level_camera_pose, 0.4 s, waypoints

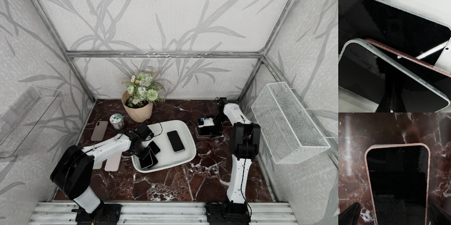R 256 800 493, -28 96 -2, -5 1 100, 87. L -151 807 339, 8 99 12, 84 0 -54, 3. Camera 847, 0 78 62, 100 0 0
R564700373472596498495501600087 L462702335508599512584500446003

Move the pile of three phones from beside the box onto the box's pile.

R563699374473596500495499600088 L463704335509599513584500445003
